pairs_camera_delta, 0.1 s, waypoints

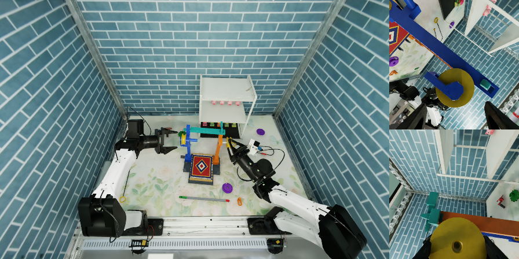R 165 67 756, -55 -72 42, 1 50 87, 55. L -92 49 750, 89 -4 44, 5 -98 -19, 70. Camera 892, 0 -63 -78

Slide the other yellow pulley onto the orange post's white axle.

R: position x=-10 y=-1 z=-1 rotation rx=+0.1 ry=-0.4 rz=+0.1 grip=-41 | L: position x=+0 y=+1 z=+0 rotation rx=+0.0 ry=+0.4 rz=-0.5
